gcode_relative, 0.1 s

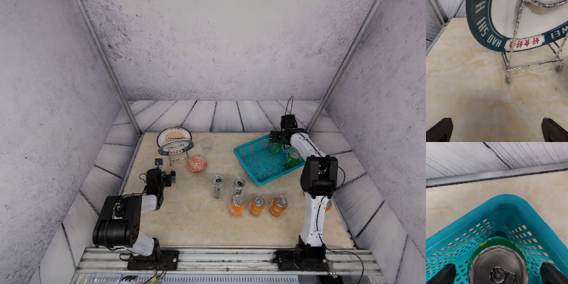R 583 -326 124, 61 -11 -79, -17 -99 1, 82. L 384 325 81, 87 9 -48, 8 -100 -6, 88. Camera -125 53 898, 66 1 -75, 0 -100 -1

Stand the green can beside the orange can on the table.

T1 G91 G1 X0.4 Y-0.4 Z-3.0 A0.0 B0.0 C0.0 S82.4
